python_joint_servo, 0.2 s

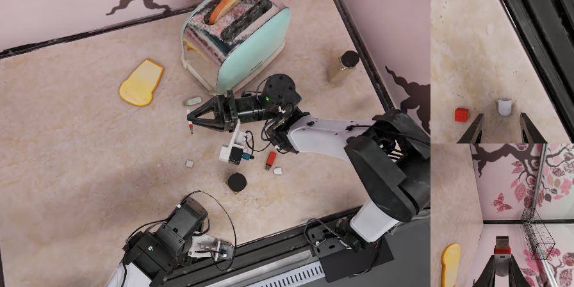R joints 21 112 48 63 -61 -90, 354 -14 178, 14 99 0, 1 0 100, 16. L joints -57 83 41 -35 14 62, 111 65 35, -7 -30 -95, -87 49 -9, 39. Camera 164 7 750, 21 -8 -97, -30 -95 1
right.servo_j([0.367, 1.953, 0.835, 1.104, -1.069, -1.568])
right.gripper.move(0.016)
left.servo_j([-0.991, 1.455, 0.716, -0.615, 0.240, 1.075])
left.gripper.move(0.039)

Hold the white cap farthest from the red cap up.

right.gripper.move(0.000)
left.servo_j([-0.982, 1.538, 0.769, -0.648, 0.243, 1.091])
